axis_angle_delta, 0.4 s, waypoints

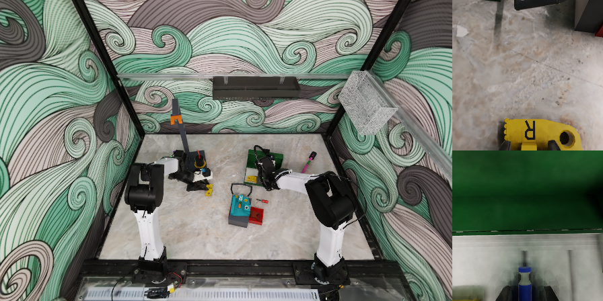R 416 -152 21, 57 -13 -81, -21 -98 0, 26. L 363 151 29, -2 -74 -67, -100 4 -1, 29. Camera -123 49 879, 64 1 -77, 0 -100 0

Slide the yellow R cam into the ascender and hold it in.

right position: -0.1 0.1 -0.3; rotation: 0.13 0.85 0.51 1.2; gripper: 2.6
left position: 0.0 0.0 0.1; rotation: -0.96 0.26 -0.10 0.5; gripper: 3.0
